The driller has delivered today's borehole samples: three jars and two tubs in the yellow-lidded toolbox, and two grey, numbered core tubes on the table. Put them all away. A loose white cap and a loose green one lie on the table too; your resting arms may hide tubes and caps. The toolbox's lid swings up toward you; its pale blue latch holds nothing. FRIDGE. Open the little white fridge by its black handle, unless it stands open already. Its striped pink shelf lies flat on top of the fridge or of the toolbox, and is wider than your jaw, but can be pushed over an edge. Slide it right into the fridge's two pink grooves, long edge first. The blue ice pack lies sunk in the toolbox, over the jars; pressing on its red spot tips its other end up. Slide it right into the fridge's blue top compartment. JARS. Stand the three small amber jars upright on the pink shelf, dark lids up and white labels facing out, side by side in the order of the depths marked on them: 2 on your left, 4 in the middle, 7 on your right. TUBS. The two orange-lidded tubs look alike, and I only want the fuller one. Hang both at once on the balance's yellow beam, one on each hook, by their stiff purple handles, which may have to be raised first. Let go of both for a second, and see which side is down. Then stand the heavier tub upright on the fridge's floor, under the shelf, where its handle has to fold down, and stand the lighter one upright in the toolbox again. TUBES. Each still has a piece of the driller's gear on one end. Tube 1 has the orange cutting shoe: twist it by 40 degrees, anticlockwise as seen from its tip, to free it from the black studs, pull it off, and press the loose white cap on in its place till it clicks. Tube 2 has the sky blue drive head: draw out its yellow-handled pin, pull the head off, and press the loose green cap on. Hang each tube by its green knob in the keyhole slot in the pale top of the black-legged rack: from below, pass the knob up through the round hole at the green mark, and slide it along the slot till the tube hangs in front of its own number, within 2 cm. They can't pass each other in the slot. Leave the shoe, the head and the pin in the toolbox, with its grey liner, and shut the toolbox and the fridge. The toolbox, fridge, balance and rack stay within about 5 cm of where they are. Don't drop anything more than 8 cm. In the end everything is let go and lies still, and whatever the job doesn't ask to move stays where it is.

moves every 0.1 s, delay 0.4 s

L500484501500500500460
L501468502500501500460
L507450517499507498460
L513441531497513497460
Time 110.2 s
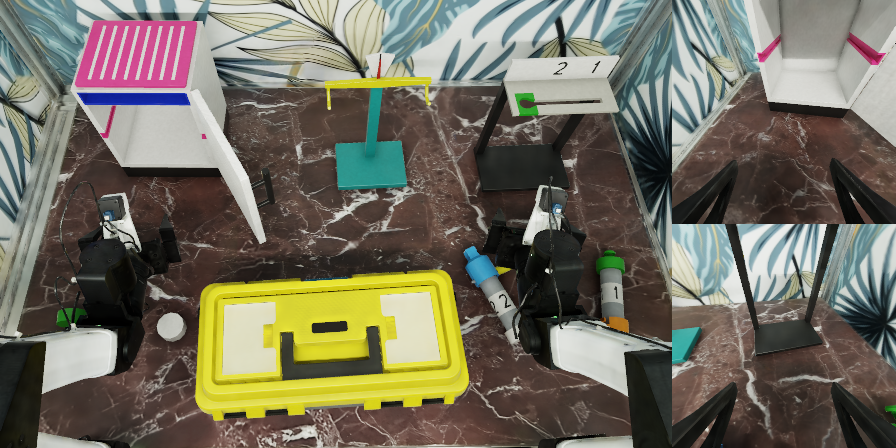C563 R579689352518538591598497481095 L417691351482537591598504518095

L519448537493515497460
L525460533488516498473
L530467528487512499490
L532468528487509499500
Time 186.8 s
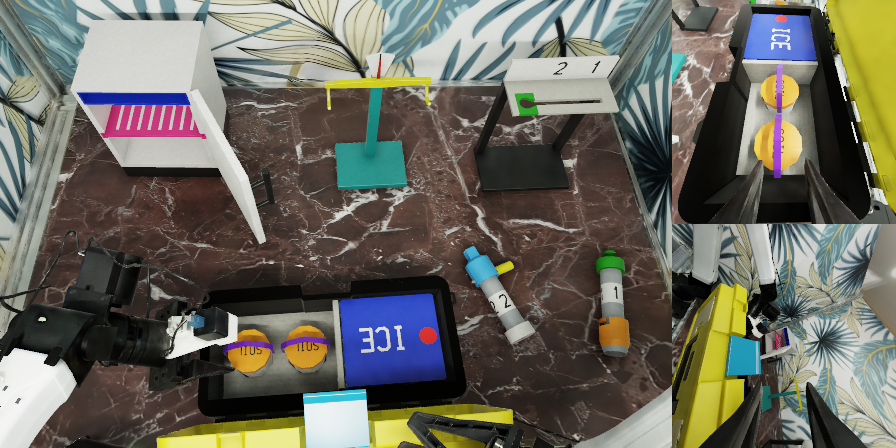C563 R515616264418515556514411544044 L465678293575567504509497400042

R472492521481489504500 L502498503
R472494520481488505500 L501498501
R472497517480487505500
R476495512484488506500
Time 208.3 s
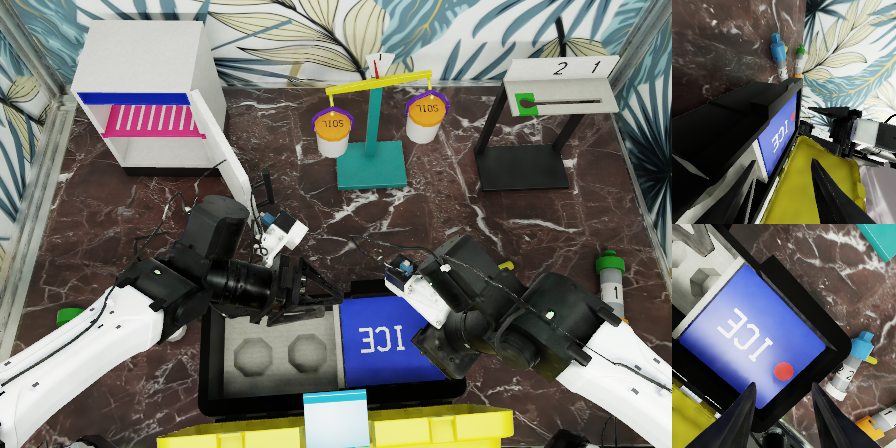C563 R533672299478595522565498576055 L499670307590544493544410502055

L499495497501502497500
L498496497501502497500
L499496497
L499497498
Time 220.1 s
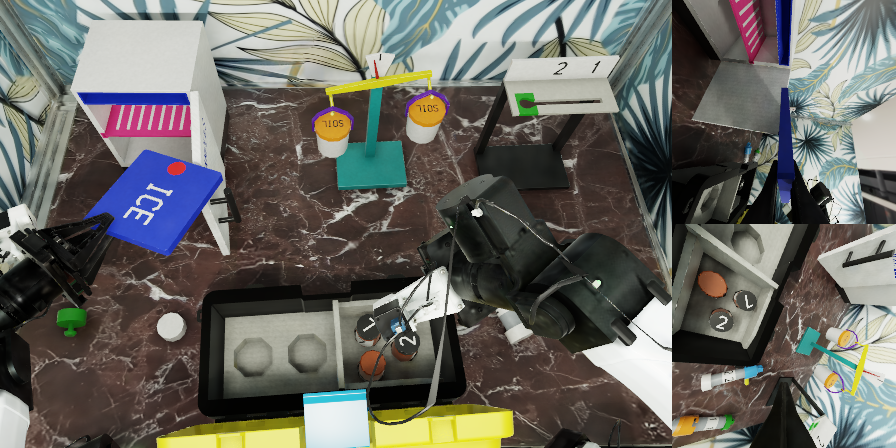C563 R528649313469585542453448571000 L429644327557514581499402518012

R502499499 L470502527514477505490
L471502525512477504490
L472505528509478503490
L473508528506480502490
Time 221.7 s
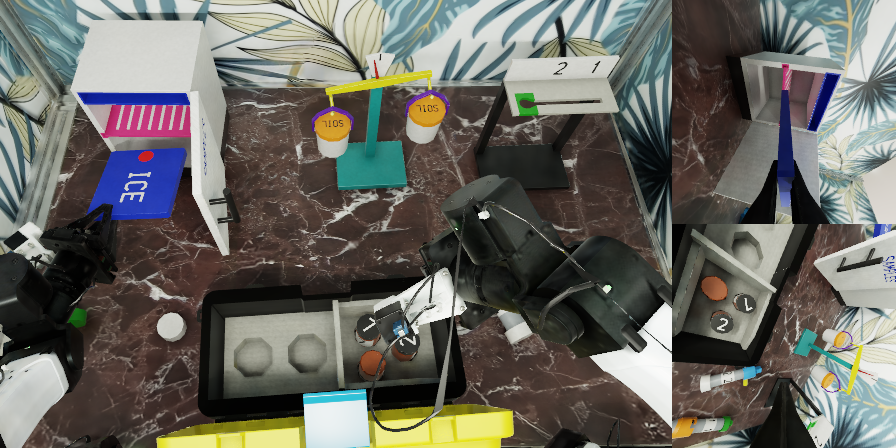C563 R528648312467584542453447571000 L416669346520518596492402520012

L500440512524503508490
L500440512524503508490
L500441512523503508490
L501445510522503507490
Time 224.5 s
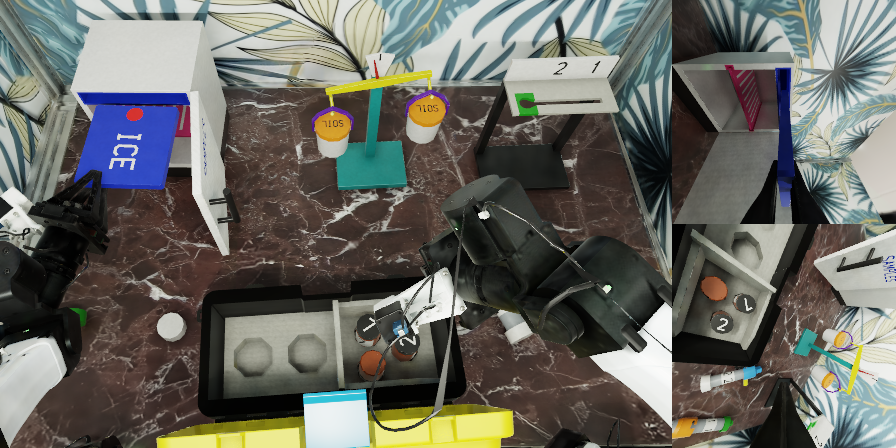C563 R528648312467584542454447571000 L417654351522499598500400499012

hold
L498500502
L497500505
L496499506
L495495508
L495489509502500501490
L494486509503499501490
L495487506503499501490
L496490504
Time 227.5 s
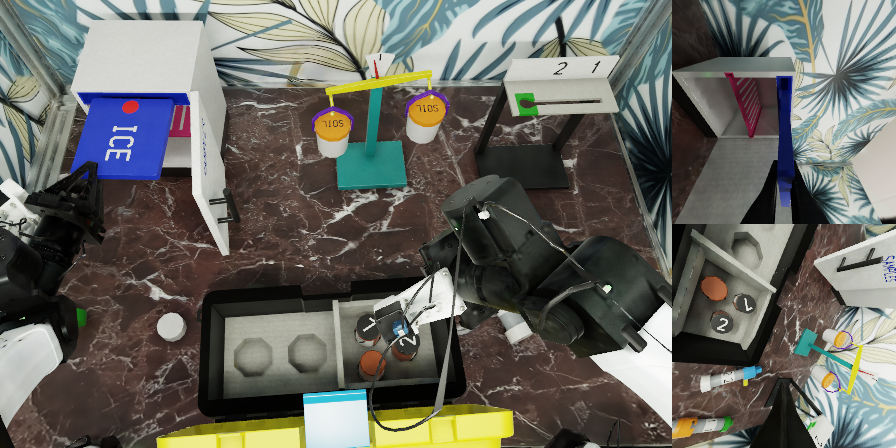C563 R528648312467584542454447571000 L415654354521501598499400501012

hold
hold
L501498499
L501497499
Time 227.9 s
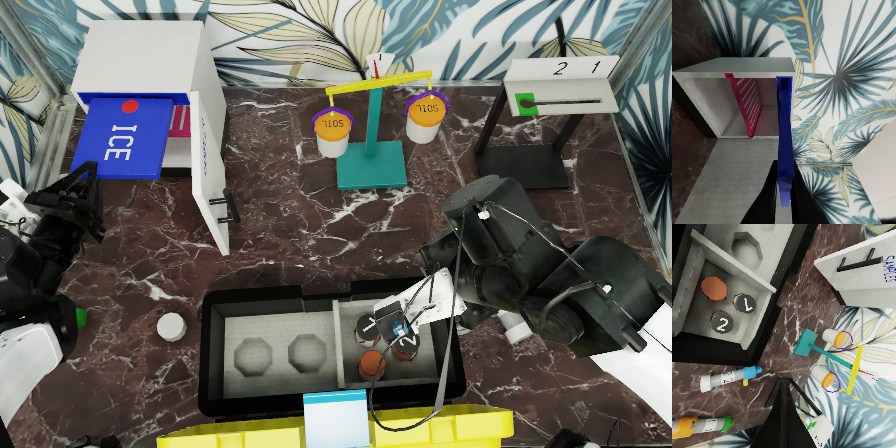C563 R528648312467584542454447571000 L414654354521501598499400501012

L501497499
L501498500
hold
hold
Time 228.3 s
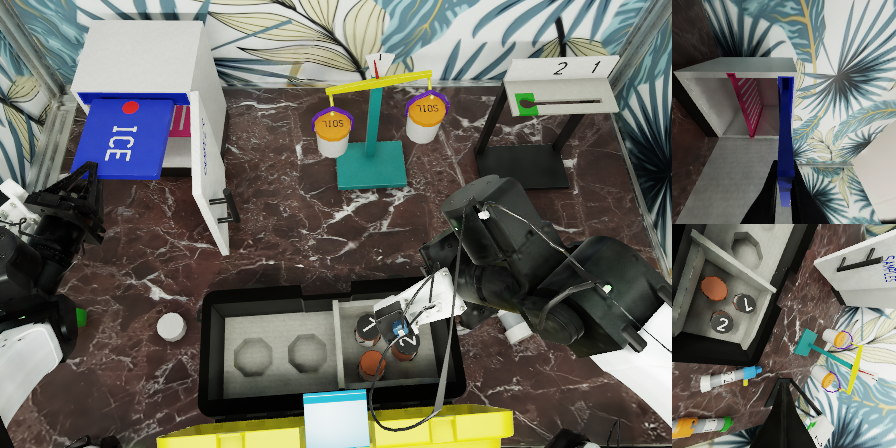C563 R528648312467584542454447571000 L414654354521501598499400502012

hold
L501501498503499501490
L502502496505498501490
L504503494506497502490
L505508492506496501490
L506511491506496501490
L504510493505497501490
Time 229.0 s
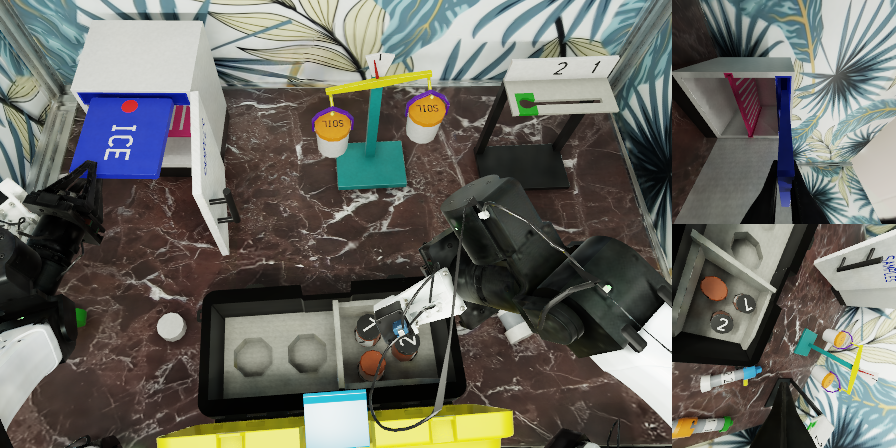C563 R528648312467584542454447571000 L414653354521500598500400500012

L501508496503497501490
L500505498
L500506498
L501509498
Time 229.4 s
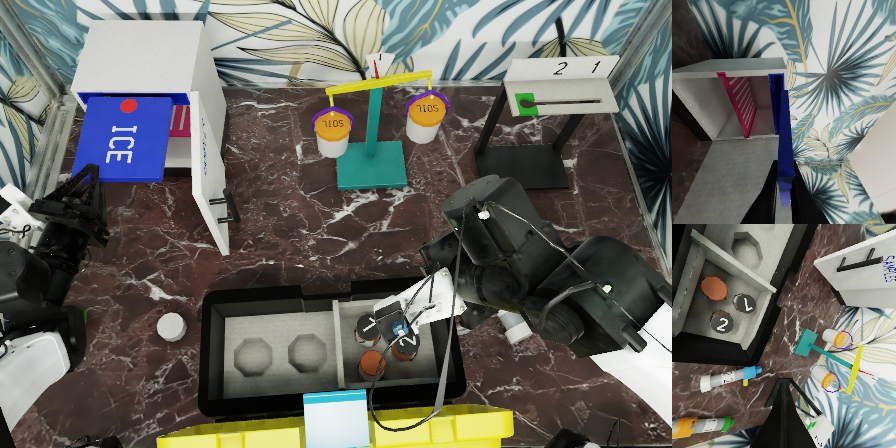C563 R528648312467584542454447571000 L416653352519494598501400494012

L501509498
L501510498
L501508499
L501504499
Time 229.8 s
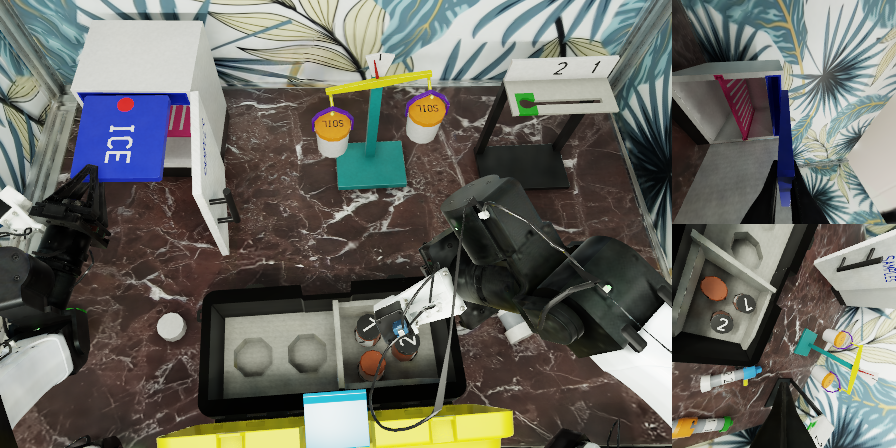C563 R528648312467584542454447571000 L416652352517491598502400491012

hold
hold
hold
hold
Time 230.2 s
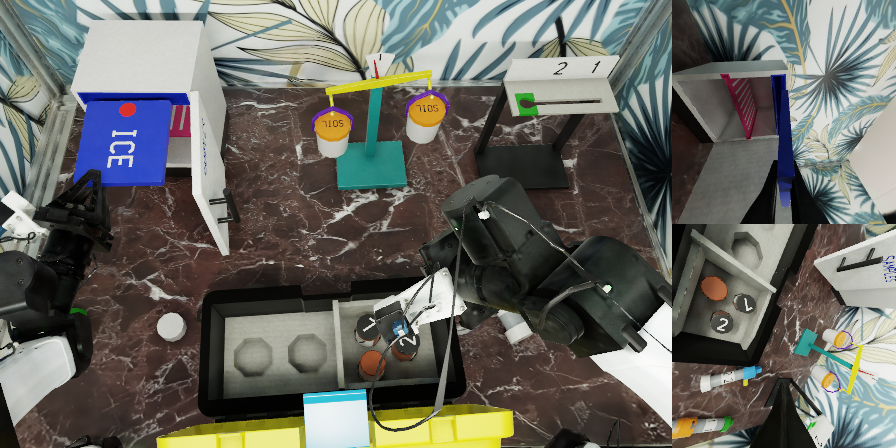C563 R528648312467584542454447571000 L416655351516492598501400492012

hold
L500500500496500498490
L500500500492499497490
L500500500492499497490
L500497501494499498490
L499496503497500498490
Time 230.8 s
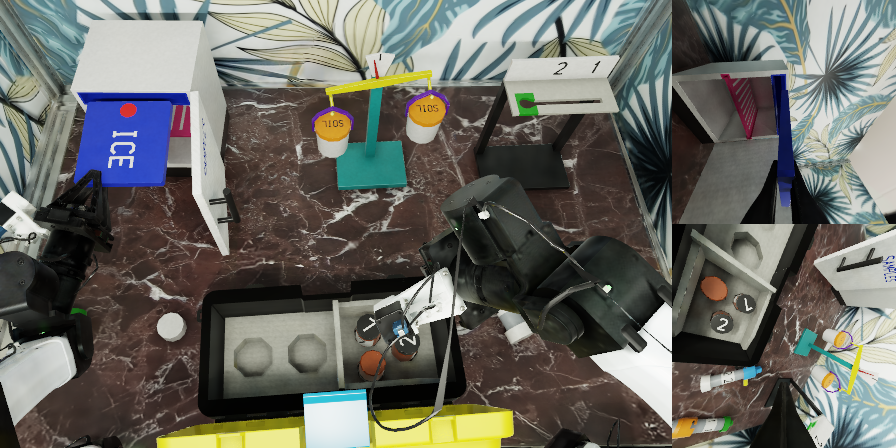C563 R528648312467584542454447571000 L416655351516492598502400492012

L498496504
L499493503
L499492503
L499492502
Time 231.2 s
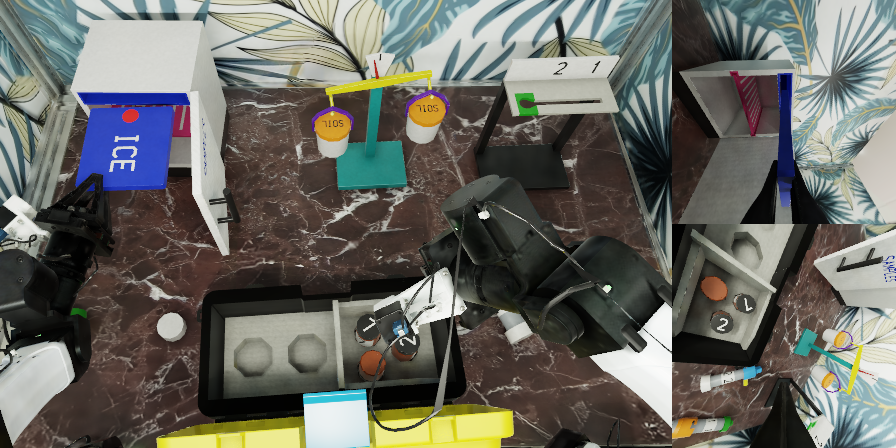C563 R528648312467584542454447571000 L416656350515498599500400498012

L500494501
L500496500
L501497500
hold
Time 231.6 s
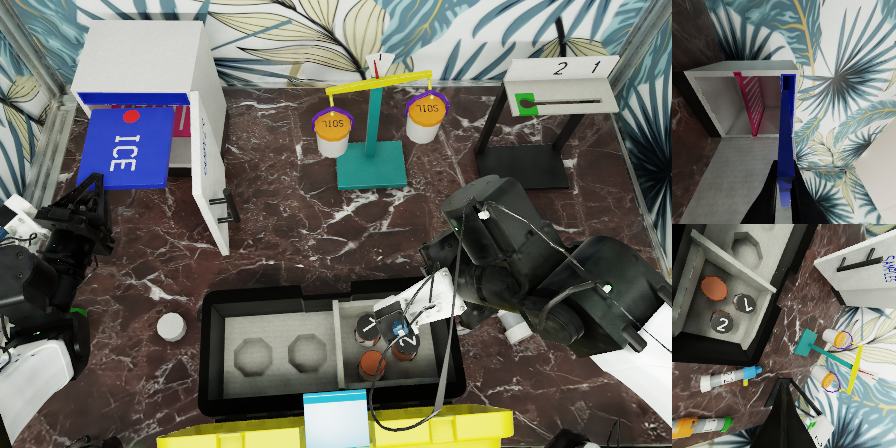C563 R528648312467584542454447571000 L416656351515499599500400499012

hold
hold
hold
hold
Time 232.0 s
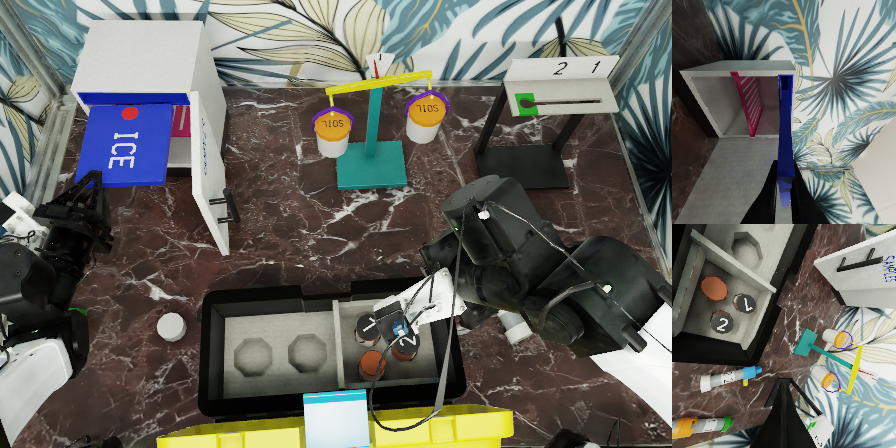C563 R528648312467584542454447571000 L416655351515499599499400499012

L500498502
L499498504
L499497506
L499498507
L500503506
L500507504
L500511503
L500511503497500500490
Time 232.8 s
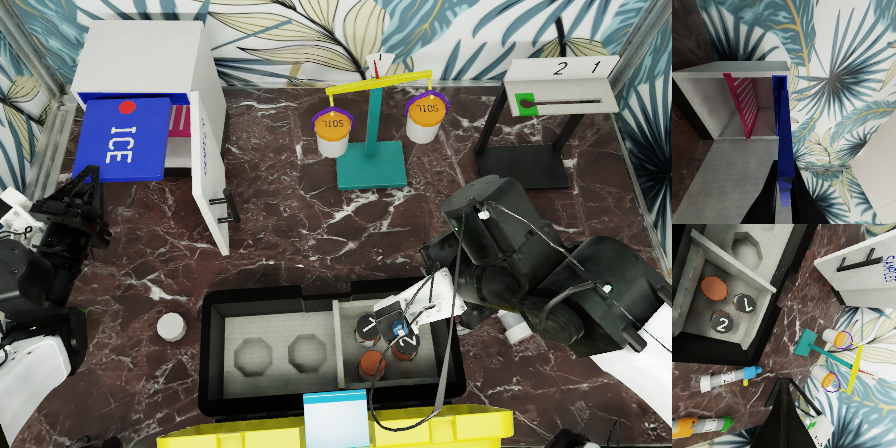C563 R528648312467584542454447571000 L416652352515497599500400497012

L500511503
L500511502
L501508502
L501504501
L501502500
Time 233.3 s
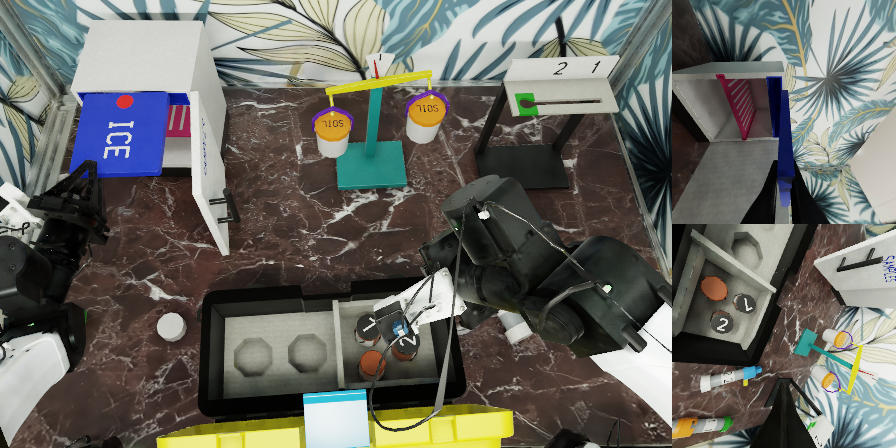C563 R528648312467584542454447571000 L416651353515496599500400496012

L499502500
L499502500
hold
hold
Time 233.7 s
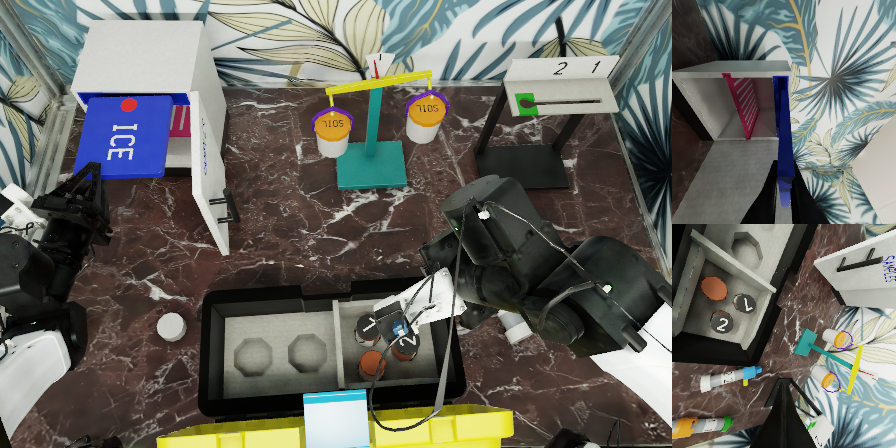C563 R528648312467584542454447571000 L416653354516498599499400498012

hold
hold
L500501499
L500502499
L500503499
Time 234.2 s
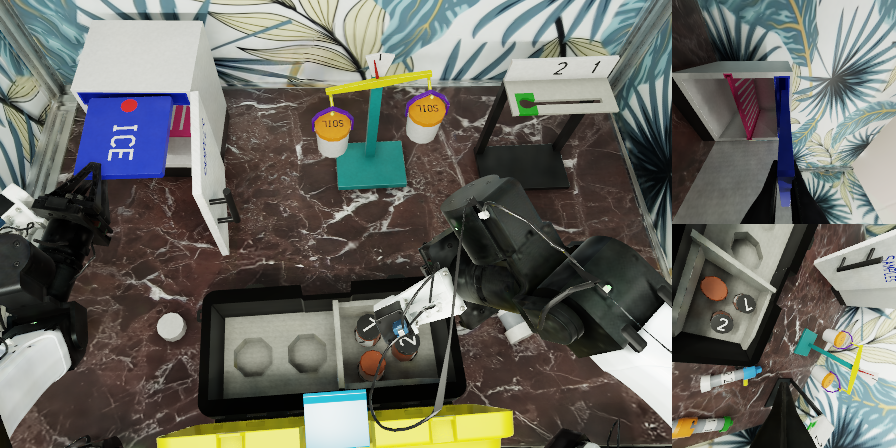C563 R528648312467584542454447571000 L416654354516499599500400499012

L500504499499500499490
L500502498
L500502498
L500502498
L500502498
L500502498
L500501498
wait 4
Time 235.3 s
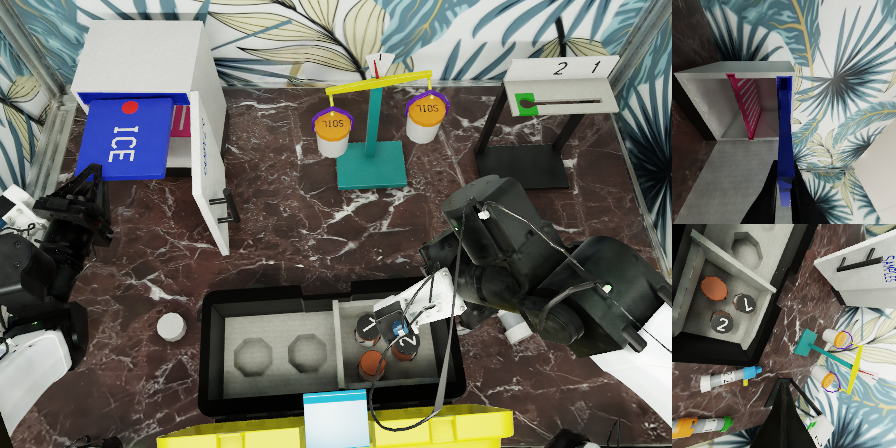C563 R528648312467584542454447571000 L416655354515499599500400499012

L501498500
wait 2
L500497500
L500497500
L500497500501500501490
L500497500
L500498501
hold
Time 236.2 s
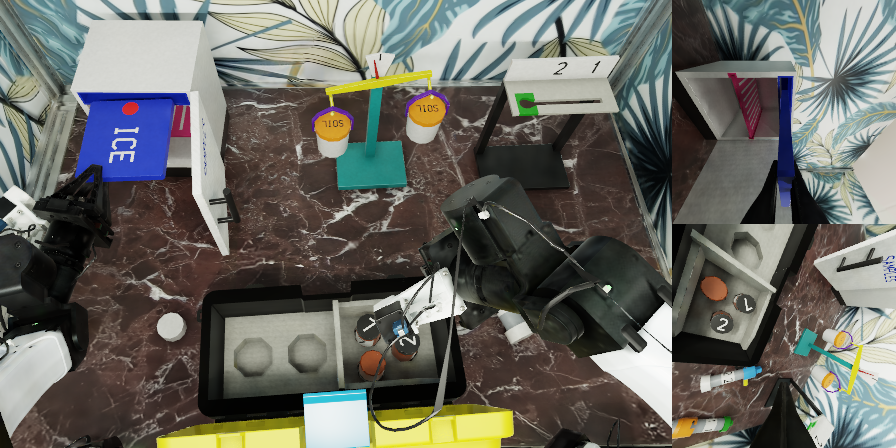C563 R528648312467584542454447571000 L416655353515499599499400499012

hold
hold
L499500503
L499501506
L498501509
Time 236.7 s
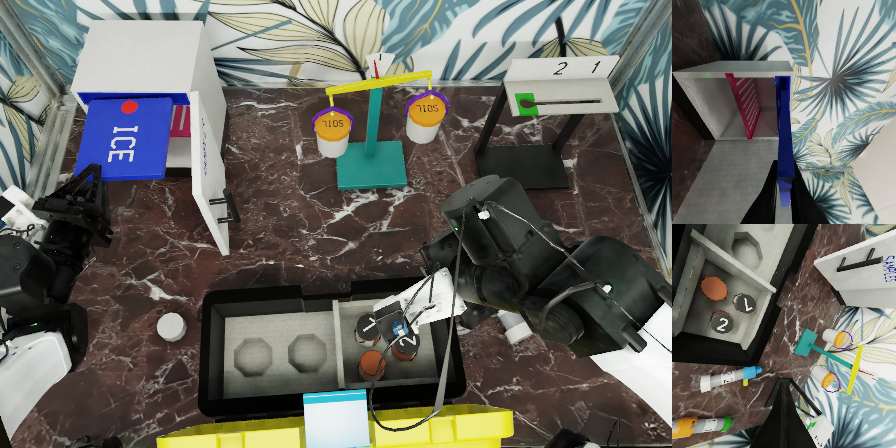C563 R528648312467584542454447571000 L416654353515499599499400499012

L498501511499501500490
L498499513
L498497513
L499498514
L499500514
L499500511
L500499508
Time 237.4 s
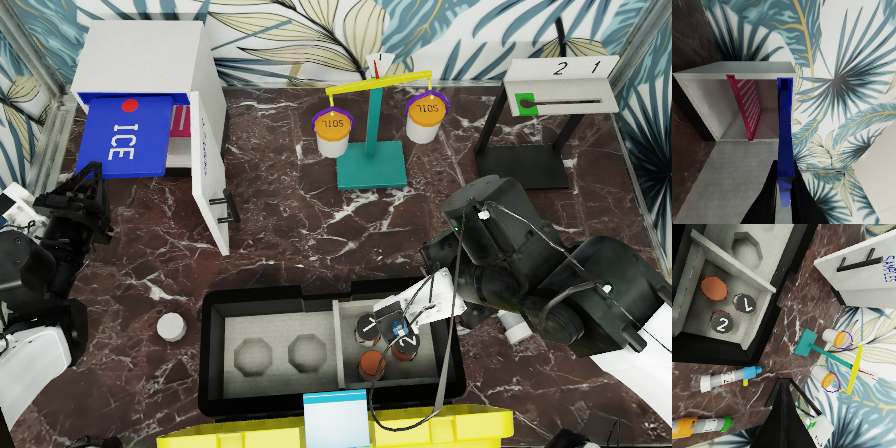C563 R528648312467584542454447571000 L415654355515499599499400499012

L500499506
L500499506
L500499504
L500498502
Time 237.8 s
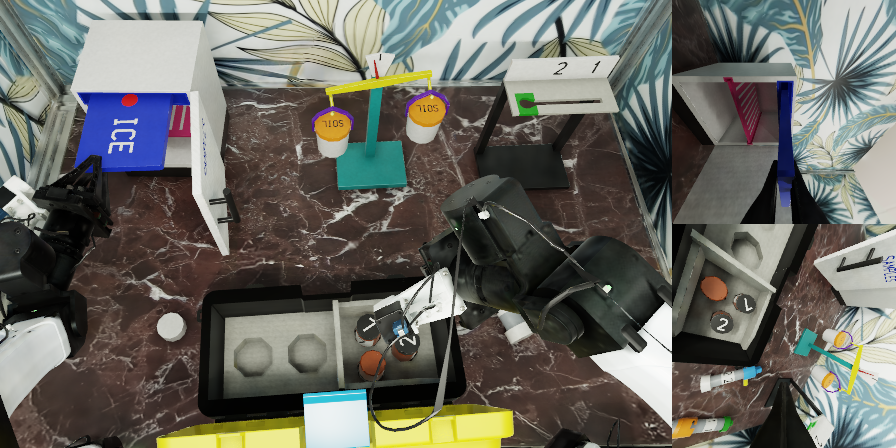C563 R528648312467584542454447571000 L415654357516500599499400500012

hold
hold
hold
hold
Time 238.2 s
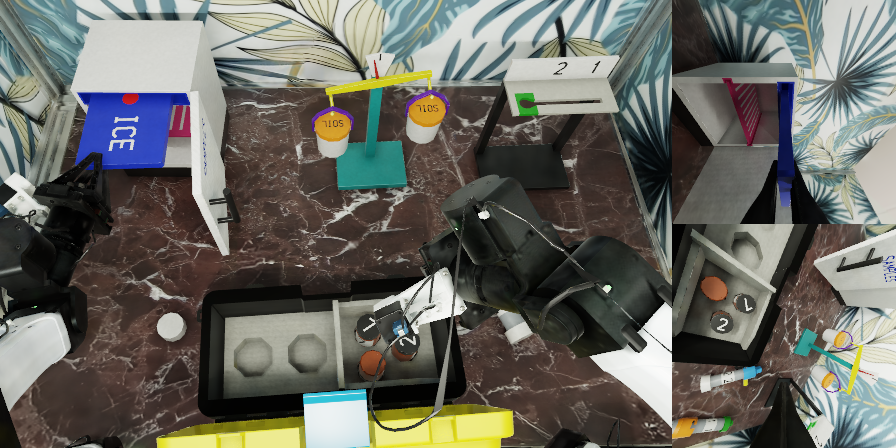C563 R528648312467584542454447571000 L415655359516500599499400500012

hold
L500498504
L500496508
L500495514501501500490
L500496517
L499498520
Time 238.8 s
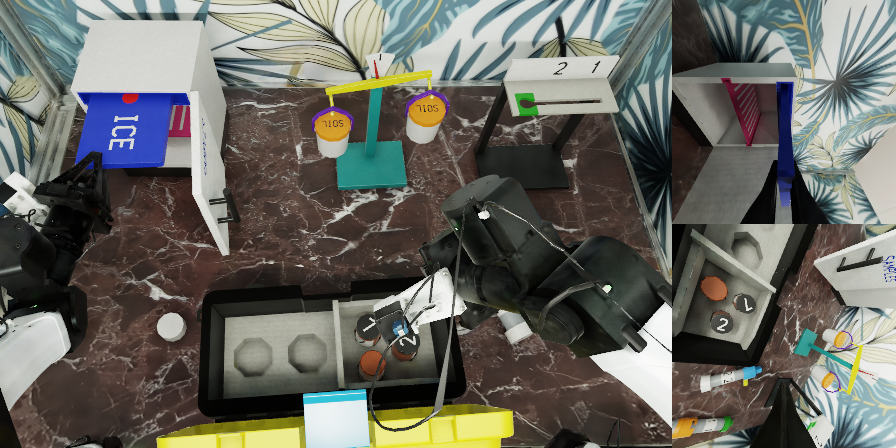C563 R528648312467584542454447571000 L415654359516500599499400500012

L500499521500501500490
L499499522
L498500522501501500490
L498500521
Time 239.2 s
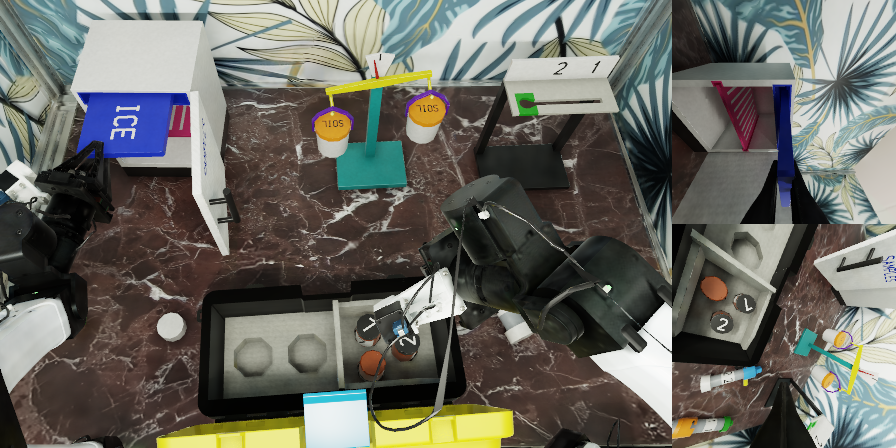C563 R528648312467584542454447571000 L415653364517499599499400500012

L499500521501501500490
L500499519
L500499517
L499500514
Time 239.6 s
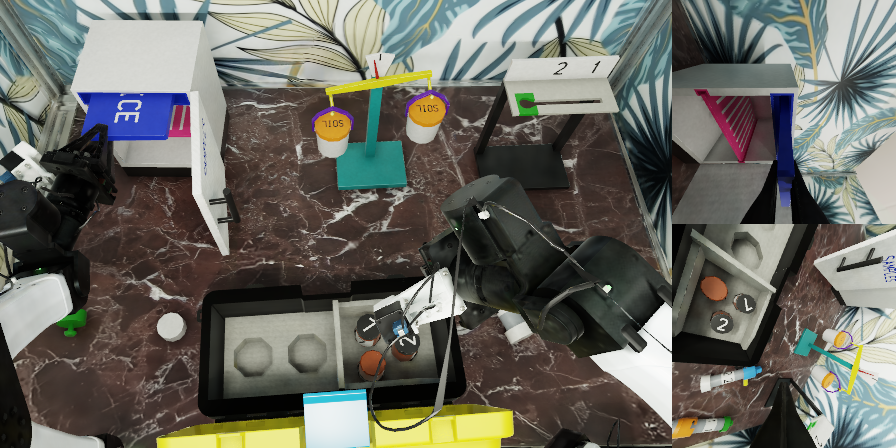C563 R528648312467584542454447571000 L415654371518499598499400500012

L499501509
L499501507500501500490
L499501507
L499501508
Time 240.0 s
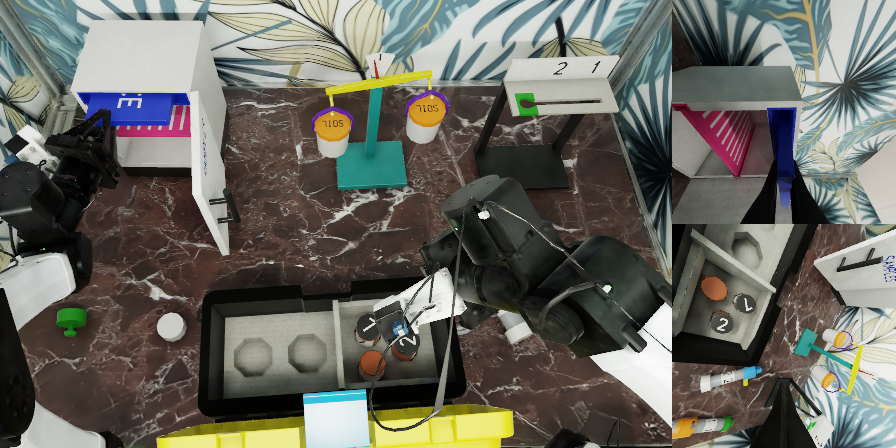C563 R528648312467584542454447571000 L415654378520499598499400499012

L499501508
L499501508
L500502506
L500502504
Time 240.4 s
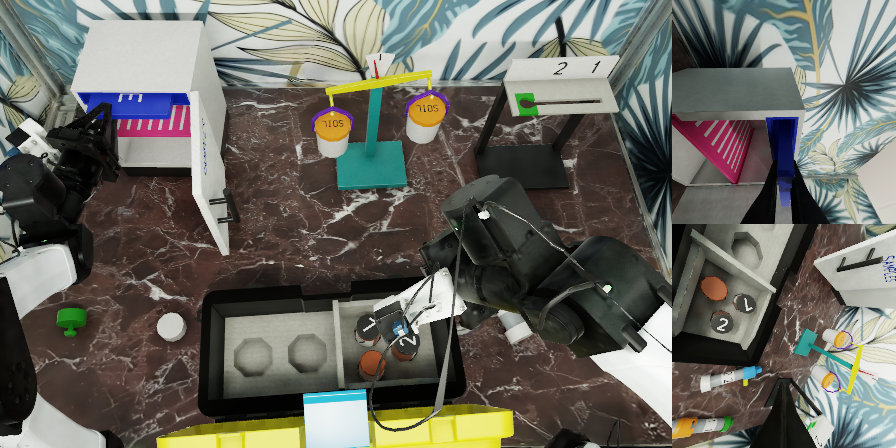C563 R528648312467584542454447571000 L414654381520498598500400498012

hold
hold
hold
L500501500499500500515
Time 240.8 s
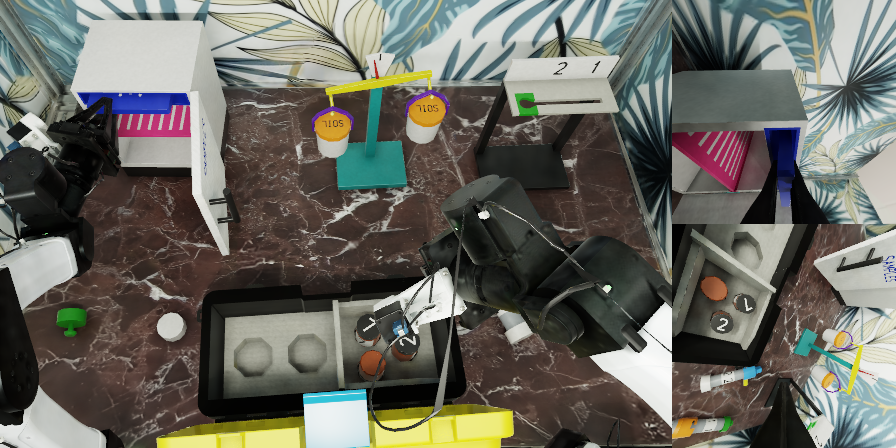C563 R528648312467584542454447571000 L414654383520498598500400498012

L500502500499500500515
L500502500499500500512
L500505499
L500506499
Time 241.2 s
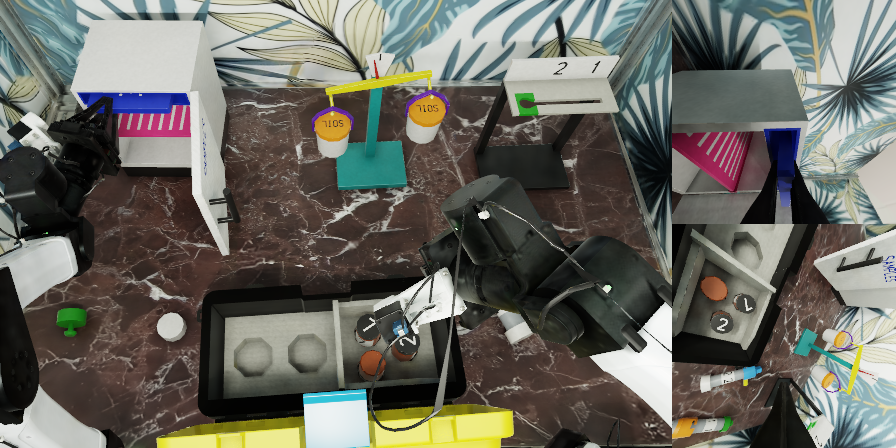C563 R528648312467584542454447571000 L414654383520498598500400498013

L500506499
L500506490
L499506481497499499500
L499506481
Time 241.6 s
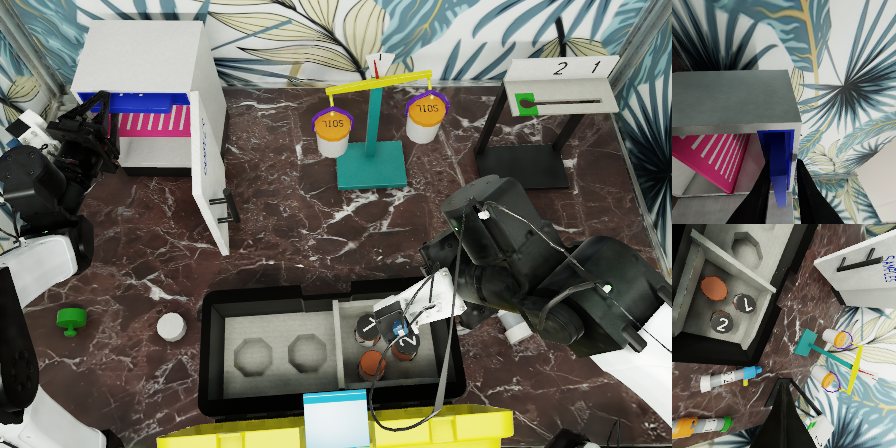C563 R528648312467584542454447571000 L414652384520497598500400497026

L506500482499500499500
L510502485499502499500
L512506485497502499500
L509502488
L509504490
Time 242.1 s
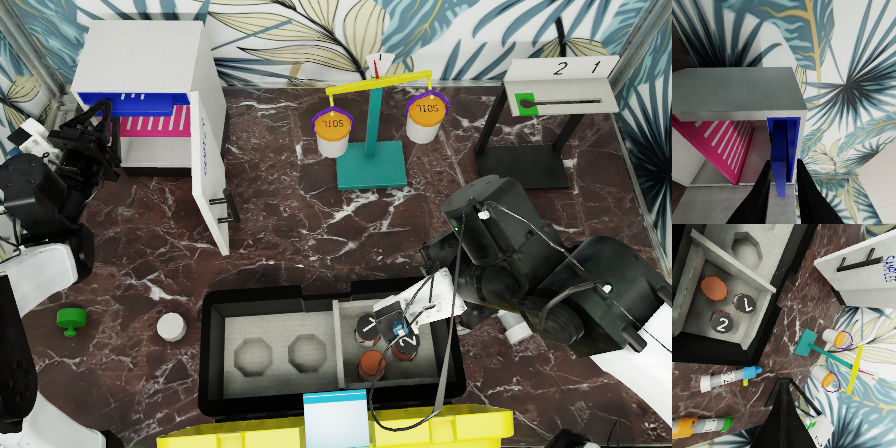C563 R528648312467584542454447571000 L415654380520498598500400498026

L508506491497502499500
L509506491497502499500
L509505491497502499500
L510506490497502499500
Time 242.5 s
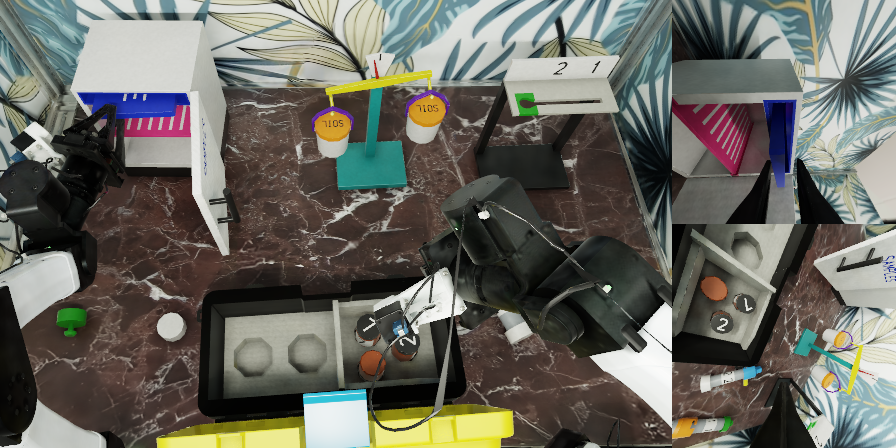C563 R528648312467584542454447571000 L417653378522498598500400498026

L510506490497502499500
L507506491497501499500
L504506493
L502506494
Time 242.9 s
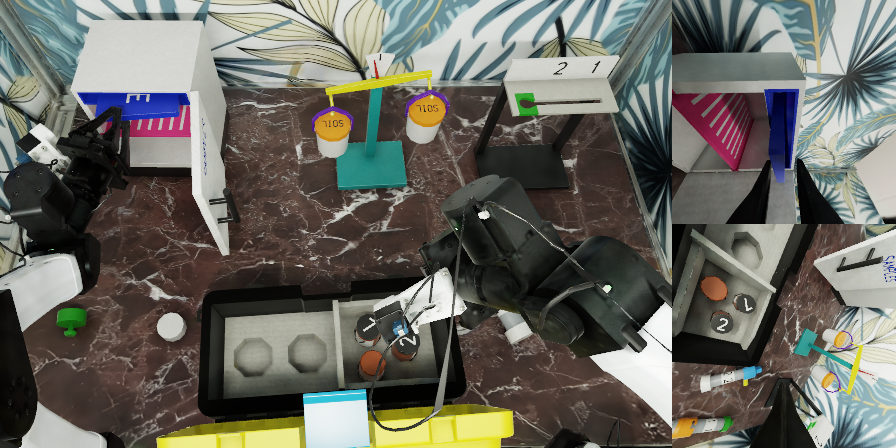C563 R528648312467584542454447571000 L420654377523498597500400498026

L502506494
L502506494
L502506494
L501506495
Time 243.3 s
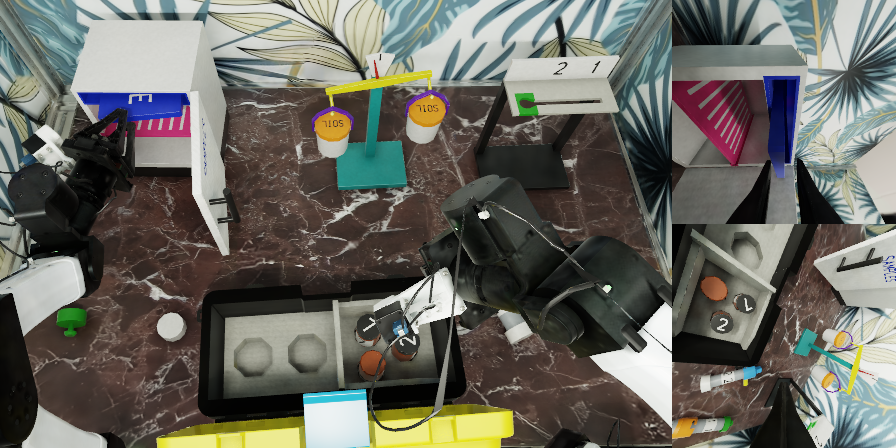C563 R528648312467584542454447571000 L422654376525498597500400498026

L500506497
L499506499
L499507500
L499506500
L499505500
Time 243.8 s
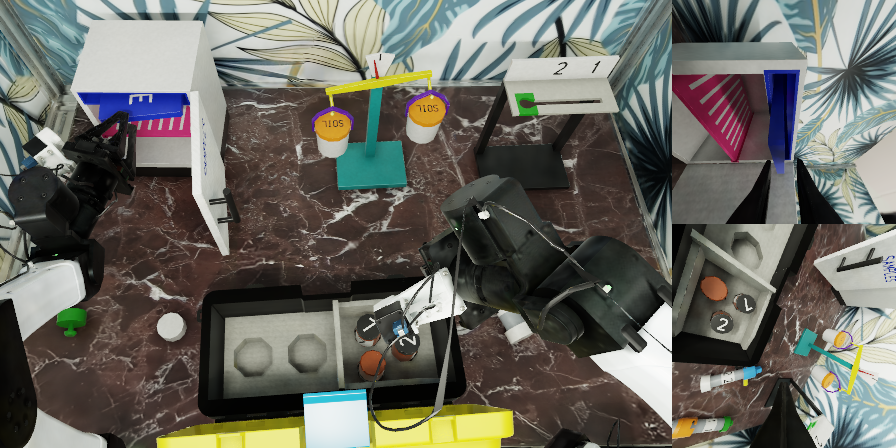C563 R528648312467584542454447571000 L422654375525498597499400499026

L499504500
L499502500
hold
L500501501500500500481
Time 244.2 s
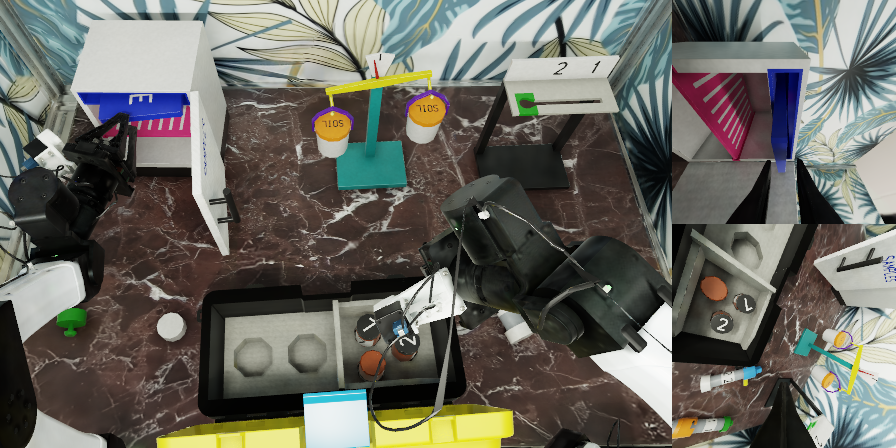C563 R528648312467584542454447571000 L422654375525500597499400500026

L500500501500500500481
L500500501500500500491
hold
hold
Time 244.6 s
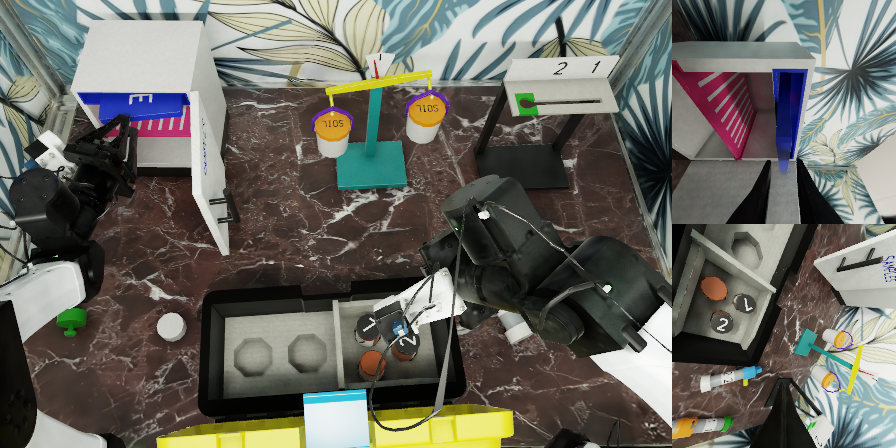C563 R528648312467584542454447571000 L422655375525500597499400501021

hold
L500500506
L499501512
L499501518501501500500
L499501521
L500501520
L501499518
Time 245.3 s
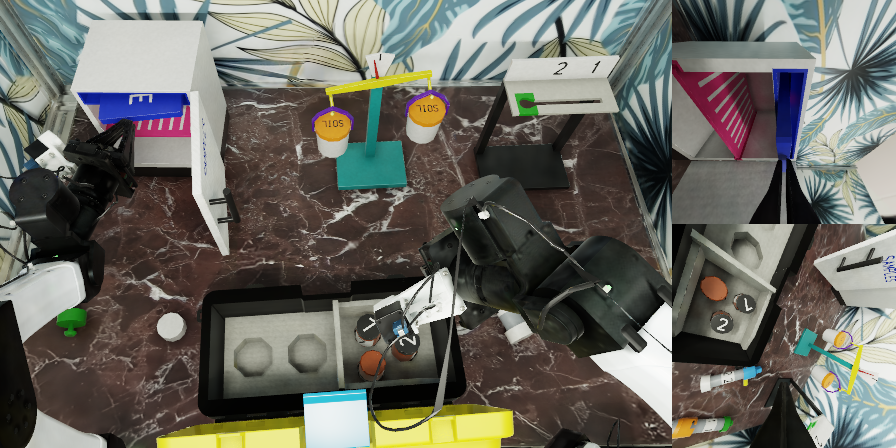C563 R528648312467584542454447571000 L422655375525500597499400501004

L501498516502501501500
L502499512
L502500510
L502500511
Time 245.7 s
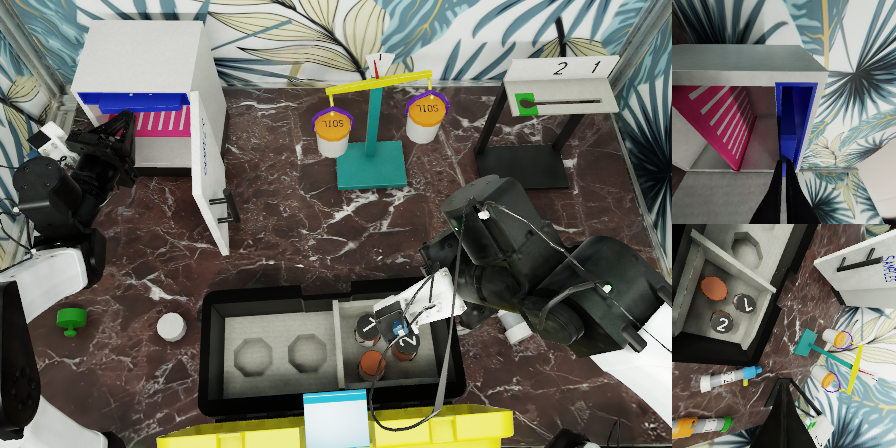C563 R528648312467584542454447571000 L422656380525500597499400501004

L502499513
L502500514
L502500510
L502502507
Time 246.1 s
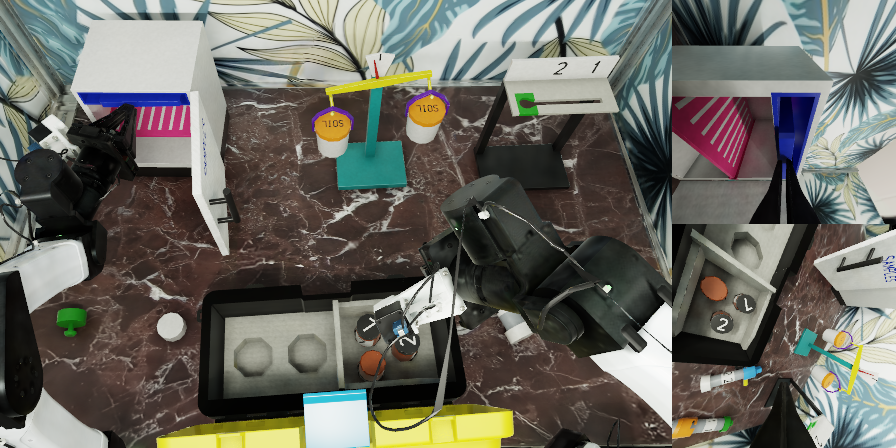C563 R528648312467584542454447571000 L421655382525500597499400500004

L502502505
L502502505
L502502505
L502502505
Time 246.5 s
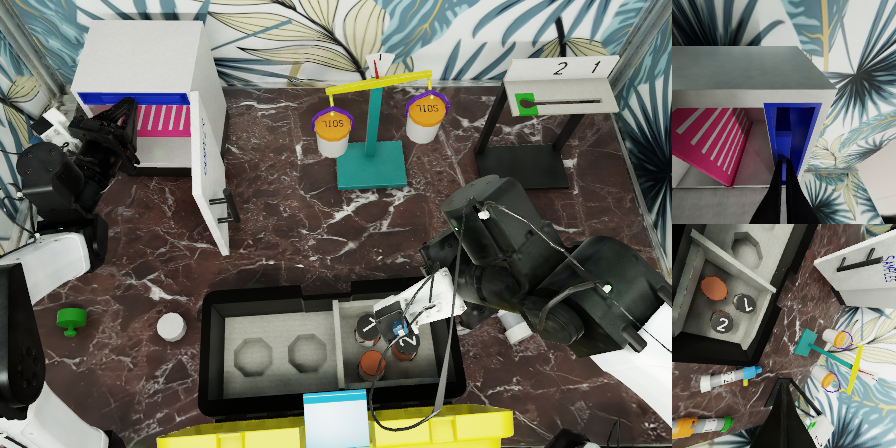C563 R528648312467584542454447571000 L422655385526499597499400499004

L502502504
L501502503
L501501503
L501501503
L501501503
